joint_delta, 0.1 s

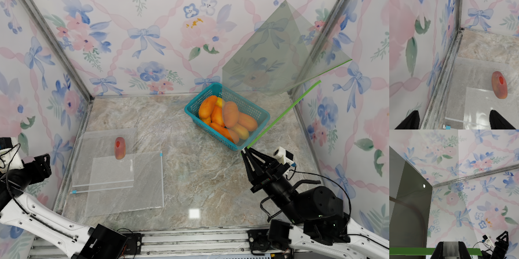R joints 67 27 47 -6 30 100, 161 -143 425, 79 58 19, -3 35 -94, 14. L joints 65 62 75 -59 41 33, 210 494 318, 82 20 -54, 25 -97 1, 73. Camera -85 -2 918, 55 -1 -84, -3 -100 -1

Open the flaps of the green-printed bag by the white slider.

R448546650262418532486 L500500500500500500501
